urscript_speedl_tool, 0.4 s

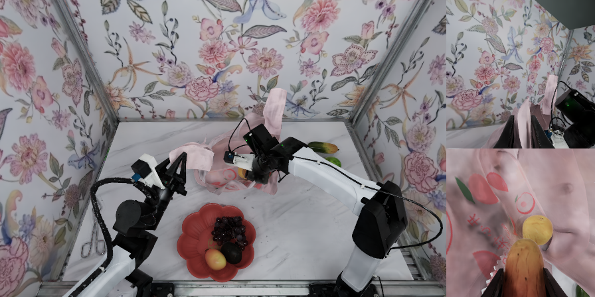R 96 705 482, -22 89 40, 24 -35 91, 41. L -111 519 402, 41 -38 83, 81 -25 -52, 17. Camera 868, 0 77 64, 100 0 0

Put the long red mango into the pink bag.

speedl(in_tool([0.008, 0.039, 0.110, 0.08, 0.08, 0.09]), a=5) # right
rq_move(164) # right
speedl(in_tool([0.000, 0.000, 0.000, 0.00, 0.00, 0.00]), a=5) # left
rq_move(255) # left
